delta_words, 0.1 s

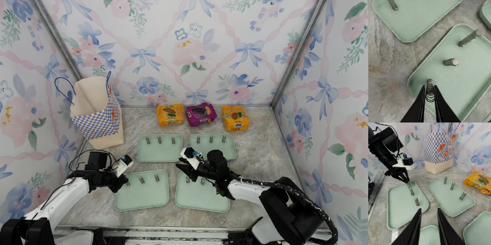R -41 726 385, -88 25 41, 43 2 90, 30. L -298 813 352, 33 87 36, 75 -1 -67, 17. Camera 878, -3 76 64, 100 3 0

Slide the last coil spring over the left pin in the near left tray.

R right 0 tipaway 0 open 1 L down 11 away 1 cw 1 close 17
